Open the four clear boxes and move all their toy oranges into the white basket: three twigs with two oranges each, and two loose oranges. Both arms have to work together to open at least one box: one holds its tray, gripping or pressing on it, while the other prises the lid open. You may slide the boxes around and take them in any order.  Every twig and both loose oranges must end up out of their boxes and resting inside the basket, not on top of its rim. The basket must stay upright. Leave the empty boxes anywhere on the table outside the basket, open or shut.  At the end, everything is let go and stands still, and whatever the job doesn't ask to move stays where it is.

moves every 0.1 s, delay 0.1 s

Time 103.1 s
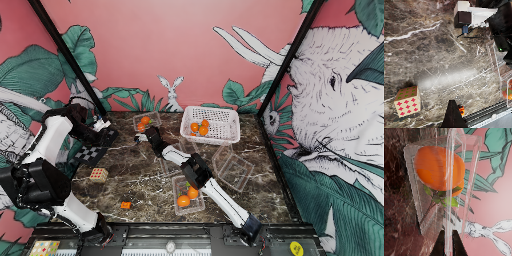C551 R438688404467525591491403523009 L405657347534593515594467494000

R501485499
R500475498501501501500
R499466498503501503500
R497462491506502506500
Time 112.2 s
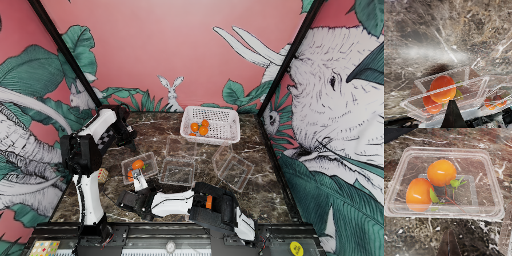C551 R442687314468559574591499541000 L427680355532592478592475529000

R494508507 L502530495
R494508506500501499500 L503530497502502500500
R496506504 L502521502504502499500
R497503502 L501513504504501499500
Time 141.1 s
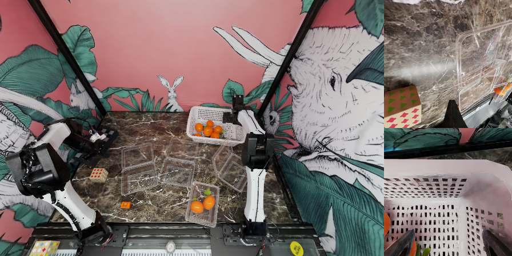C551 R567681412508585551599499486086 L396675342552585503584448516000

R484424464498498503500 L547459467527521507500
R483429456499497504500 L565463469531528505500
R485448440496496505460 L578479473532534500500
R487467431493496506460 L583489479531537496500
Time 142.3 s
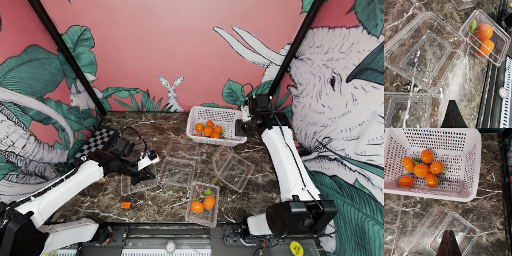C551 R557636353497584554600504500000 L465669311571571498529468410000

R478532428494482496500 L580516481533535479500
R479537431493481496500 L574520480531531479500
R479545434493479495500 L553522480522523485500
R478550436492477495500 L536524479514517490500
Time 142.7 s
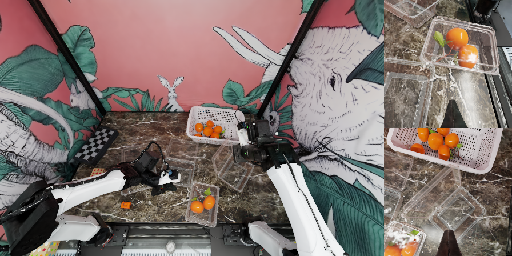C551 R550643328491585552598500517000 L487680300576563484490487401000

R478555438492474495500 L520512489509510493500
R479556441492472495500 L511505495507506494500
R478559442492469496500 L506498500507503494500
R478559443491467497500 L505497499506503495500
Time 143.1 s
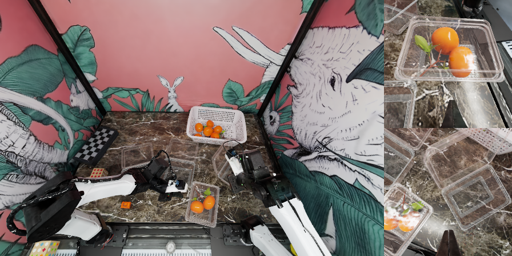C551 R544659307481587546590496544000 L493686296576561480480492402000

R481555450491470497500 L503498498505503496500
R485549456490474497500 L503498498504503496500
R491533471492483497500 L503498498504502496500
R495521482493490498500 L503498498504502496500
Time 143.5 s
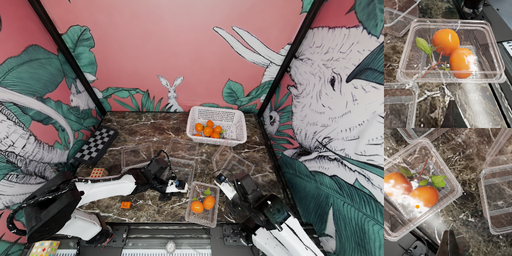C551 R538675292471590534572497569000 L493686296577561480479494402000

R498511491495496498500 L502498498503502497500
R499508493496497499500 L502497499502501498500
R499507495496498499500 L501497500
R500507495496499499500 L501497499
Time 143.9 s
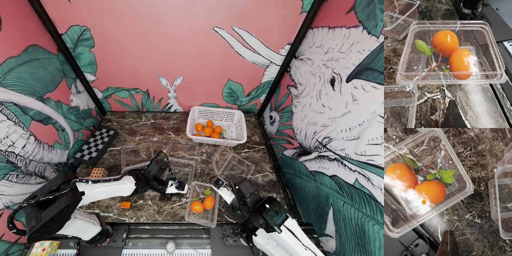C551 R538677290470590532568497573000 L494686296578560481478497403000

R500507495495499498500 L500498499
R500507495495499498500 L500498499
R500507496495499498500
R500506496496499499500
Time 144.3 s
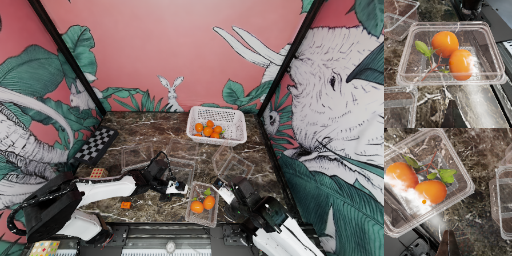C551 R537677289470591530568498573000 L494686296578559481478498403000

R500503497
hold
hold
hold
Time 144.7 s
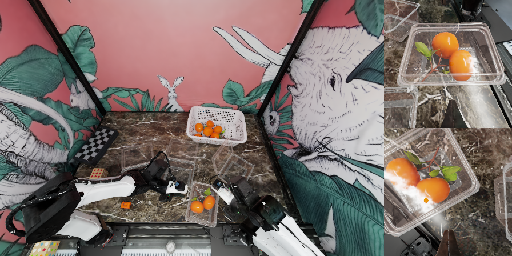C551 R537679288470591527567500574000 L494685296578559481478498403000

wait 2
R500502500 L500501500
R500504500 L501502499
R499514500 L506506498
R498522500 L510509497
R496527501 L512512498
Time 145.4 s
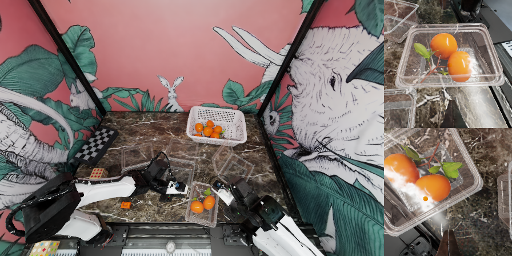C551 R538682287471592525567500574000 L495685295579559480476498403000

R494526504504501502500 L512516500
R493517507505502502500 L508514503
R494509509505503502500 L506510505501497501500
R495500510505504503500 L503508506501497501500
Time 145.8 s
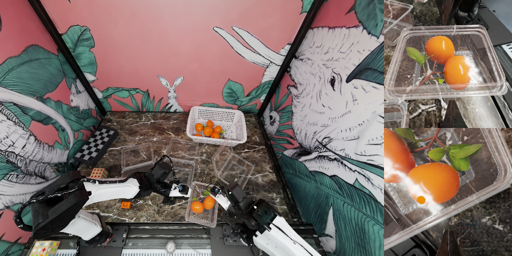C551 R537691285472593523565501576000 L498687293579558479475498403000

R497498509504504502500 L502508505
R498499507504503502500 L501509504
R499499506503503501500 L500509504500498502500
R499499506503503501500 L500507503
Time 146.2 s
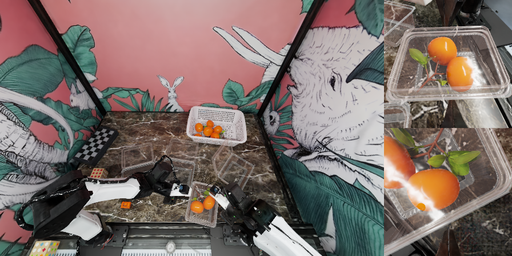C551 R536691286471592525566501575000 L499688294579558480476499403000

R499498506503503501500 L500504502
R499499505502502501500 L500501502
R499499503
hold
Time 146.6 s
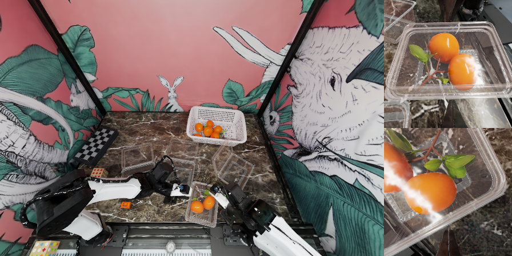C551 R536691287470592527567500574000 L499689294579559481477499403000

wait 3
R500501500
R499501500
R494502501
R490503502
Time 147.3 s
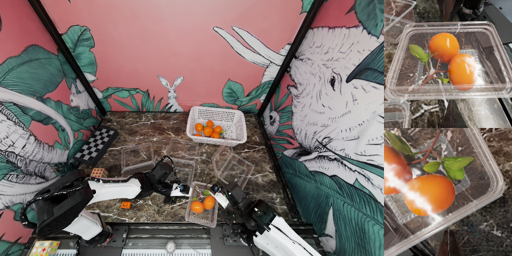C551 R536691288470591527568500574000 L499689294579559481477499403000

R488504502
R488504504
R491502505
R492500505
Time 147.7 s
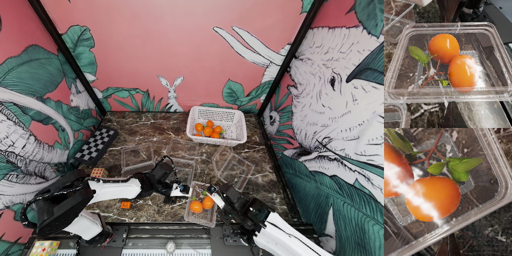C551 R533692288472592526567499575000 L498689294578559481477499403000

R492498505502501503500 L501498500
R492497504502500503500 L501497500
R492497504502500503500 L502496500
R491497504502499503500 L503494499
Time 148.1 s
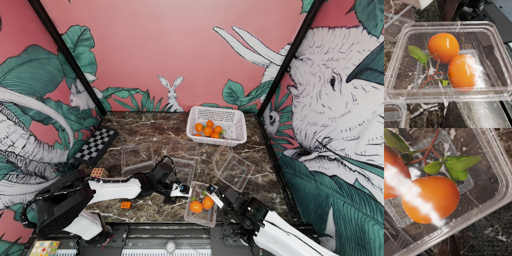C551 R533693288474593527568498573000 L498690294578560481477498403000

R491497504502499503500 L503492500
R490496504502499504500 L504490500
R490496504501499504500 L504488500
R490496504501499504500 L505487500
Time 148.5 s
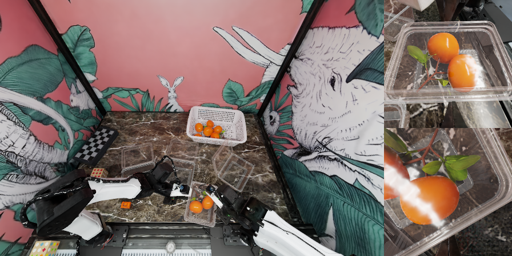C551 R533693288475593527568497573000 L498690294578560481478498403000

R489496504501499504500 L506483500
R489495503502499505500 L508479501
R490495503502499505500 L509478501
R491495503502499504500 L510477501502501497500
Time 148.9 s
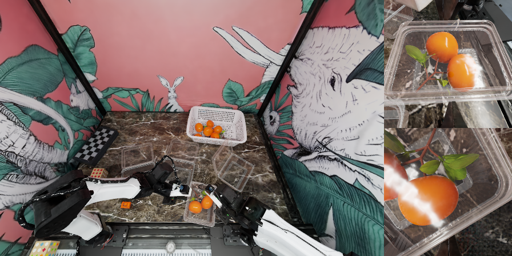C551 R533693288474593527568498573000 L497689294576562480478496403000

R492495503501499504500 L511478502502501495500
R493495502501499503500 L511479502502501495500
R495496502 L510483501502501496500
R498498500 L508485500502501496500
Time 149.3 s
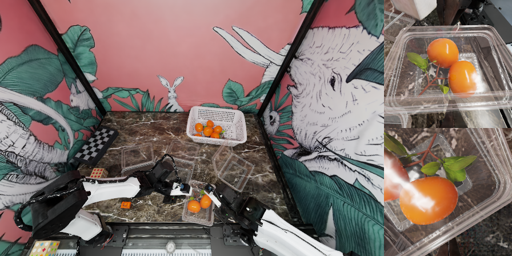C551 R531693289471592528568498573000 L498687294577561481478497402000

L507487499501501497500
R503500498 L505489500
R506501497498500497500 L503491502
R507502497499500496500 L501495501
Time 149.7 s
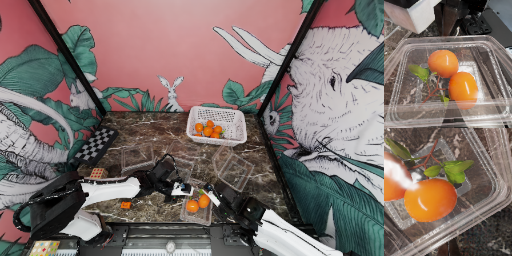C551 R528692290468590529567500574000 L500685294578560481477498403000

R507502497499501497500
R507503497499501497500
R506502498
R504501499
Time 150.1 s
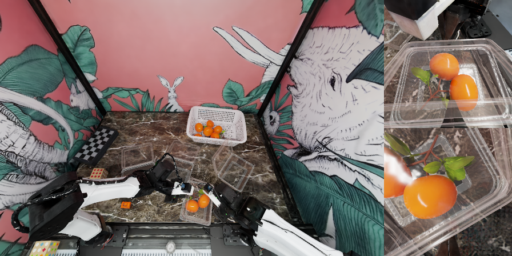C551 R529692289469591528567500574000 L500684294578559481477499403000

R502500500
hold
hold
hold
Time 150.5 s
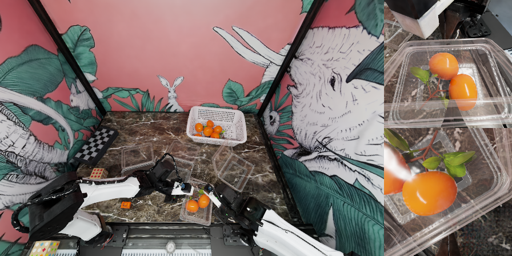C551 R530692289470591527567500574000 L500684294578559480477498403000

R506499497499499498500
R512497493498498497500 L500499500
R529491481492499493500 L502492500
R543486470486500488500 L504484499500500499500
R535490471487499489500 L504485500
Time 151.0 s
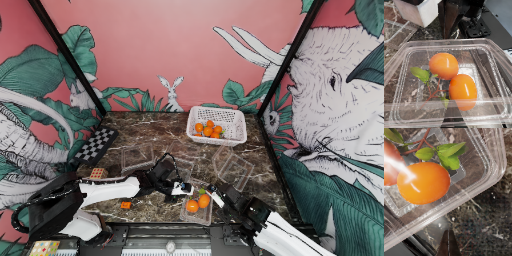C551 R535689288473593527569499572000 L500683294578559480477498403000

R522499474488496492500 L502491499
R510506480491495495500 L499500497
R505505487494496498500 L499503496
R501503492496497499500 L499502497
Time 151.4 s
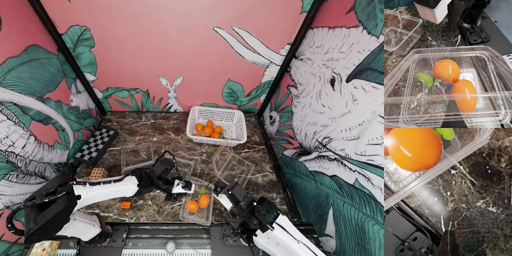C551 R542687283481596520569499572000 L501679295579558481477499403000

R500503494497498500500 L499502497
R500502496 L499502498
R500502497 L499502498
R500502498 L499501499
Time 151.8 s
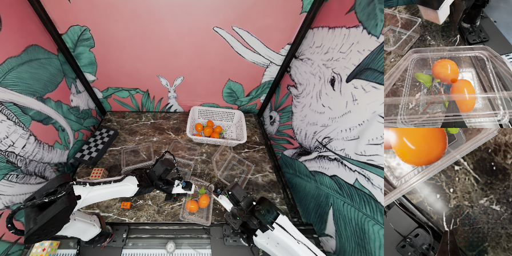C551 R542688281481597517568501573000 L501679294579558481477499403000

hold
hold
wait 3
L499502500
L499502500
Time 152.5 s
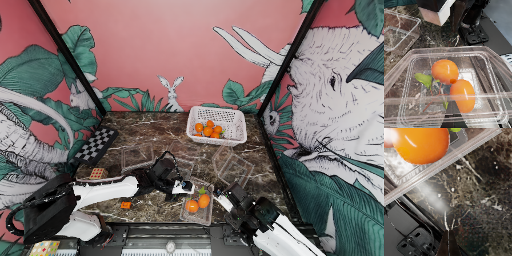C551 R542688281481597516568501574000 L501679294579558480477499403000

L499502500
L499502500
R502495506500503499500 L499502500
R505489510500506499500 L499502500
R512475522500514497500 L500501500
R517461533500519496500 L501499500
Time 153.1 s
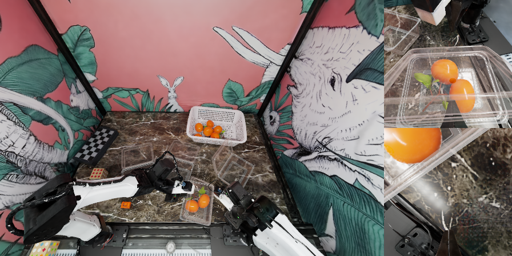C551 R544687282483597516572501569000 L501679294579558480477498403000

R530459530500528494500 L505490499500499499500
R541466520499534491500 L510481498
R552474507498540489540 L524467496500499498500
R557476501496544488540 L538455497501498496500
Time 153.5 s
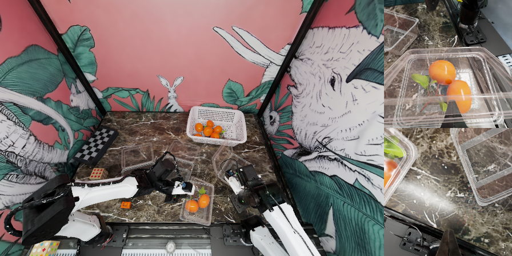C551 R552676292493598520591498542007 L502678292578558479477497403000

R546482499496535490540 L552455497501497495500
R531487498497524492531 L557465496500496496500
R515492498498511495523 L560484496498495498500
R509493499499506497508 L561497497498494499500
